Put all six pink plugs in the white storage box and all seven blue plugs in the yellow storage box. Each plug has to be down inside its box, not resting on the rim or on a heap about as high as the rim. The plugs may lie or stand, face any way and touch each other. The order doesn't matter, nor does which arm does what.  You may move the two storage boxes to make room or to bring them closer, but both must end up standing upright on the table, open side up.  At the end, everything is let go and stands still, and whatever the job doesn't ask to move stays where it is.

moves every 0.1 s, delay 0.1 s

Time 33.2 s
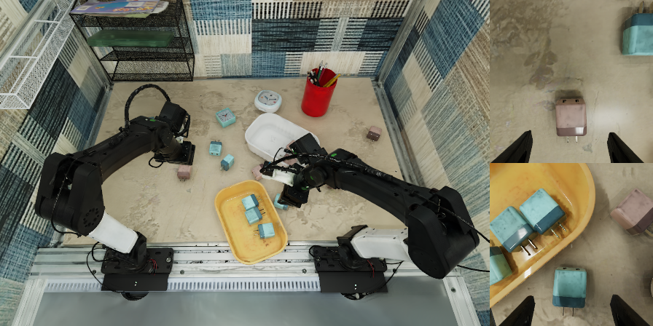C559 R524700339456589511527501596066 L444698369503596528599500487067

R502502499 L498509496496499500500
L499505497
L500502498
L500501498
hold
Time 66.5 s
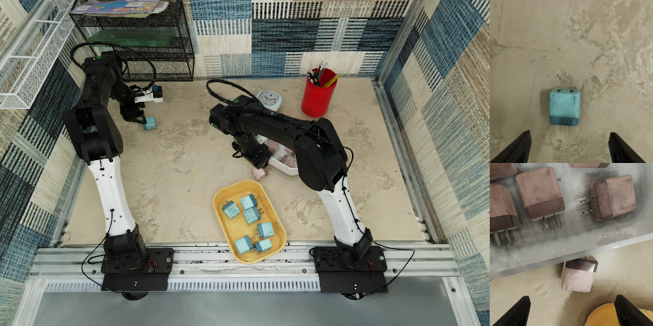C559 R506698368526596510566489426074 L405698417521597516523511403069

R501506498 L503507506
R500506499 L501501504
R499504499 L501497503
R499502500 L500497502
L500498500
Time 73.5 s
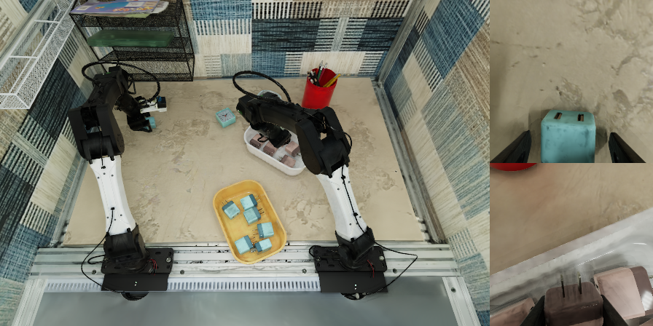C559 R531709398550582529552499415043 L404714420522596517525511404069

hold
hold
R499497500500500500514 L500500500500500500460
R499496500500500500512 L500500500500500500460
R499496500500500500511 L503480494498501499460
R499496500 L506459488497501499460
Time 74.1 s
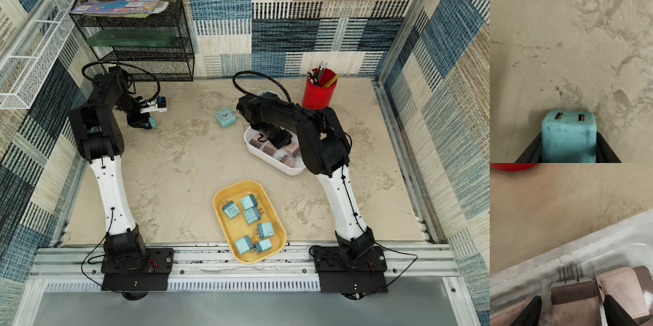C559 R531709398550582529552499415055 L404714420522596517525511404042

R499496500 L514442482498503499460
R499496499 L521431478501505500460
R500497499 L535426465503508500490
L546423456506511501490
L555436442504514500490
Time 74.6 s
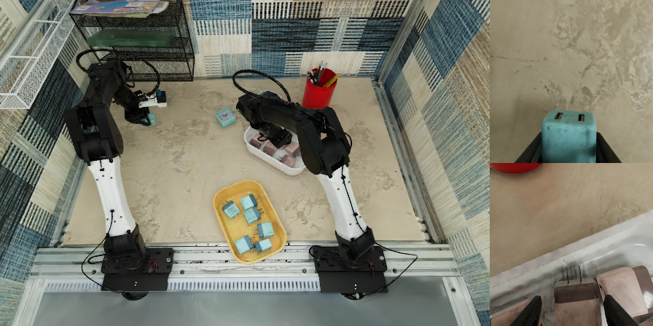C559 R531708398550582529552498415055 L412697410523596513519508402042

L557450437503516500490
L557467432501518500490
L557477430500520500490
L556480428499522500490
L555480427499524500490
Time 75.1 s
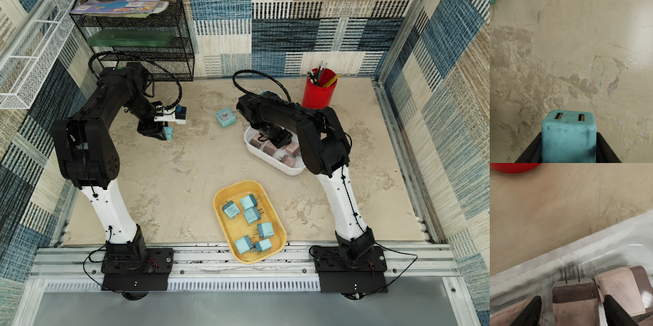C559 R531708398550582529552498415055 L434687384526597504497505400042

L554479429500526500490
L553481428499528501490
L552482428499531501490
L550483428499532501490
L551486431500533501490
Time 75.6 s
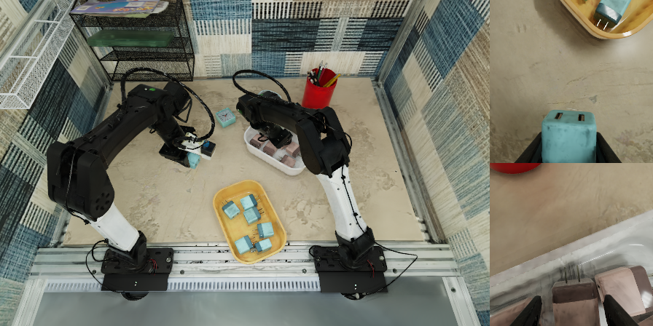C559 R531708398550582529552498415055 L459683356524597492458503409042

L552488434502534500490
L556500439503534499490
L558511442503534498490
L552529450503529497490
L548545457502525497490
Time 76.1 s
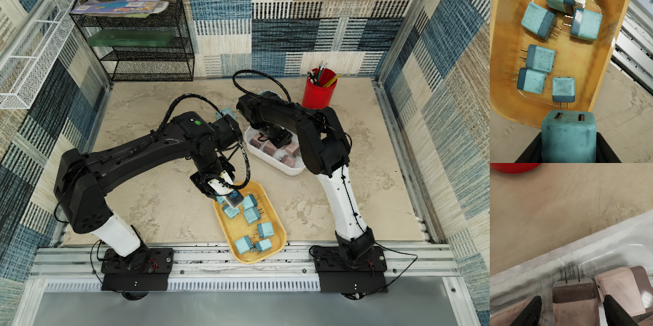C559 R531708398550582529552498415055 L484685325516597480417502445042

L532552470501516498490
L523550481502511498490
L515540493502506497490
L512533498502503496490
R499501500 L507526501502501497490
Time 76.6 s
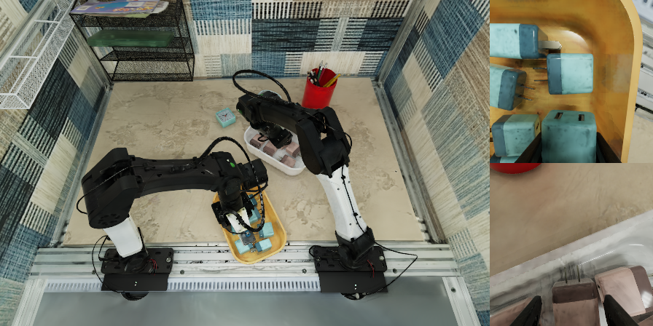C559 R531708398550582529552498415055 L490705315509597476409498459042

R499502500 L502522499501501499490
L502512500
L503504500
hold
L501498500
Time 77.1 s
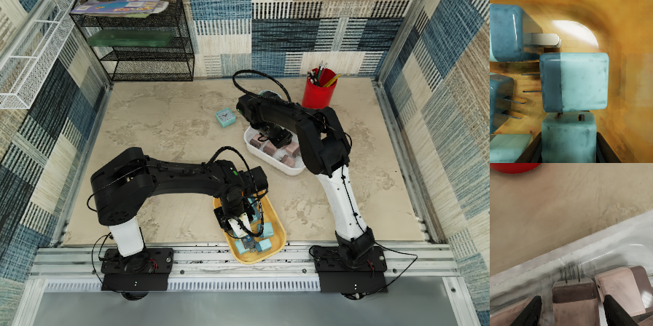C559 R531708398550582529552498415055 L491712315510597476409499459042

L500498499
L500498499
L500498499
L500498500
L500498500
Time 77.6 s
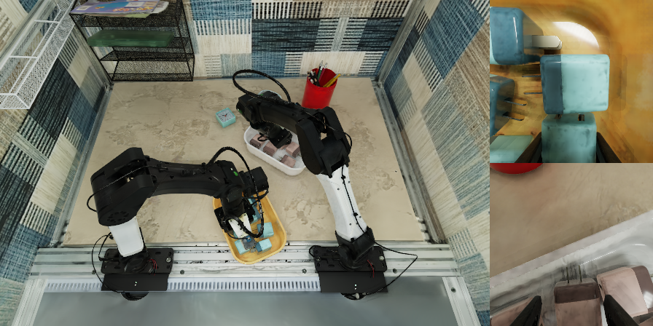C559 R531708398550582530552499415055 L491712314509597476409499460042

R501501499 L500498500
R501501499
R501501499 L500498500
R501501499
R500501499
R500501499
R500501499
hold
hold
R501501499
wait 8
R504482496 L501498501500500499514
R507464492499501500500 L501497501500500499512
R510454487498494505500 L494480498499499502511
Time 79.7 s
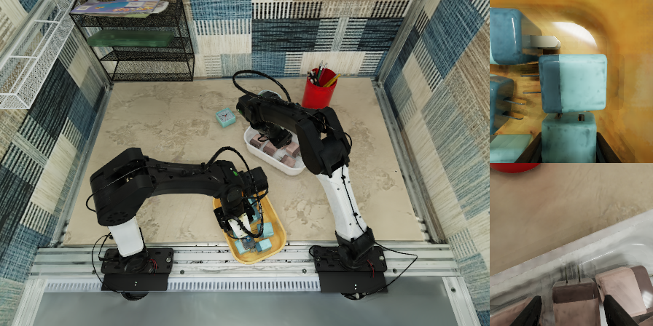C559 R531708397550582528552497415055 L491712314510597477408500460048

R511447486498488512500 L485466495497499505500
R519451480497480517512 L483446506501485503500
R522460478496474520512 L482434516506471500500
R524472475497468522508 L470442526509455496514
R521477475499464523500 L459454534511444493514
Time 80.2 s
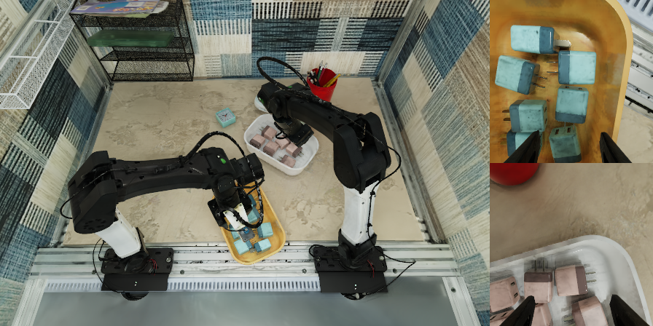C559 R542691386533590529565501424066 L489693316517597483414506449056

R523478473504465523500 L448475536509437493508
R524476472507466522500 L444490536507434493500
R526477475510476517500 L445499537506435492500
R528479479511485512500 L447501539507435490500
R513487493509490507500 L454502536506445491500
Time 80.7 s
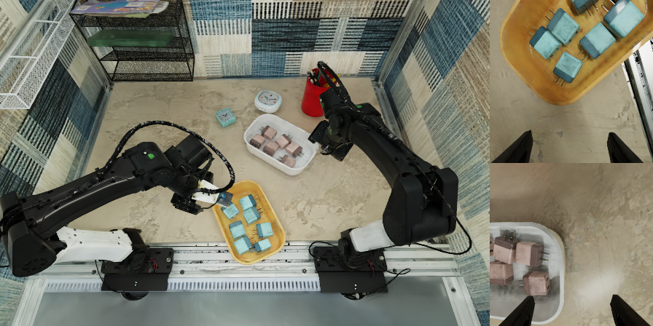C559 R561683368501593536581521445067 L465681329530594517480524405067

R500494504506492504500 L461503533505455493500
R492497511504493503500 L478504525503471496500
R492498512504495502500 L491505517502483498500
R494497512504497502500 L500505512502491498500
R495497512504498502500 L501505510502494498500
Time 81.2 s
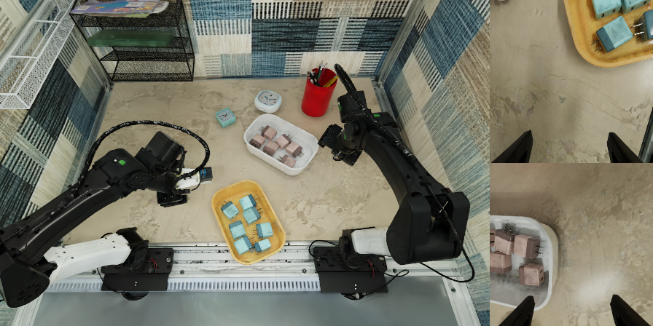C559 R562683366497593537583524449067 L455681336526592530516527405067

R495497511504498502500 L502505510502495498500
R495496511504498501500 L502504509502496499500
R496496510504498501500 L502502508502497499500
R497496508503499501500 L501502506
R498496505 L500502504
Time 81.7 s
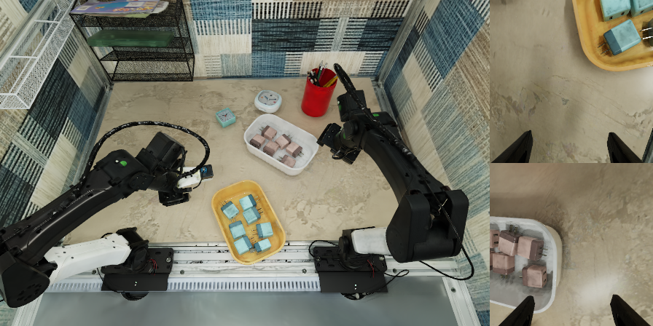C559 R562683368495592539583526450067 L456681337526591533519529406067

R499497503 L500502502
R499497502
R500497501
R500497501
R500498501
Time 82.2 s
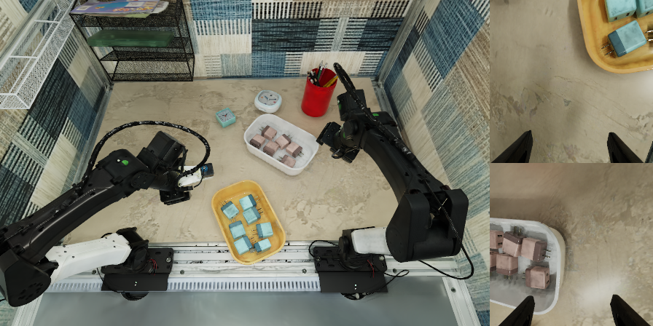C559 R561682369494591540583526451067 L456682338526591533520529406067

hold
hold
hold
hold
hold
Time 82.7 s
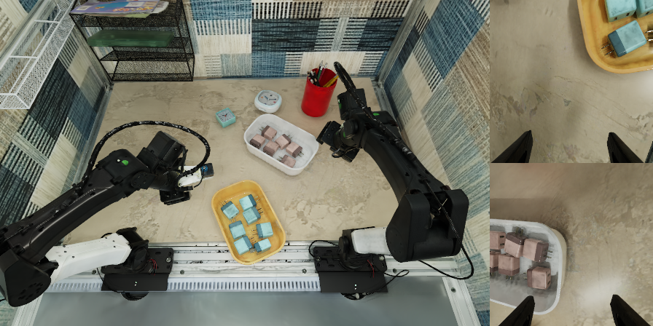C559 R561682369494591540583527451067 L456682338526591533520529406067

hold
hold
hold
hold
hold
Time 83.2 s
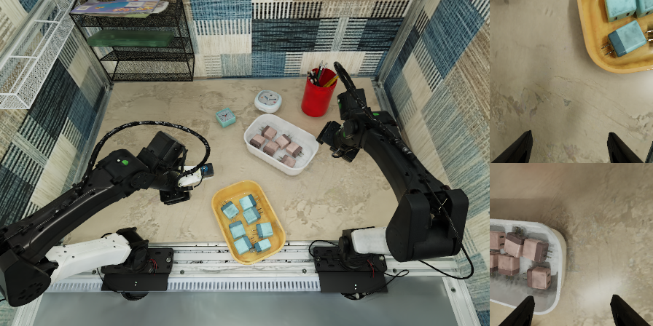C559 R561682369494591540583527451067 L456682338526591533520529406067

hold
hold
hold
hold
hold
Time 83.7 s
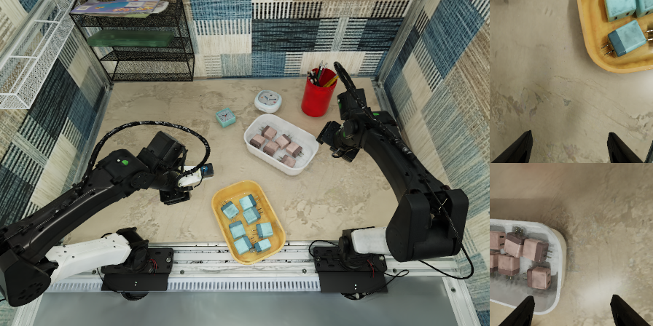C559 R561682369494591540583527451067 L456682338526591533520529406067

done
